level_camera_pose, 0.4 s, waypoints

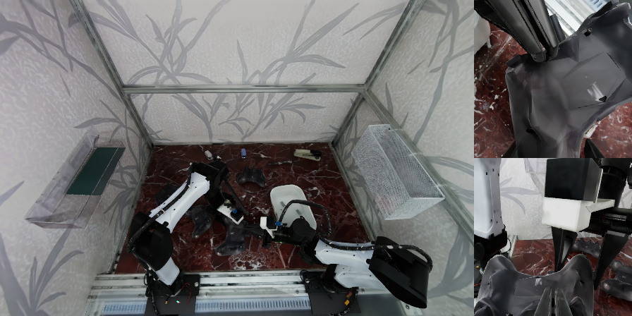R 37 708 234, -99 -2 16, 16 -3 99, 2. L -29 736 280, 41 85 -34, -66 2 -75, 52. Camera 912, 0 79 62, 100 0 0
R509677308401498516516497599002 L493684320541585466434502425052

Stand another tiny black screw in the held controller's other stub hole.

R509679308401501516516498599000 L493684320541585466434502425011
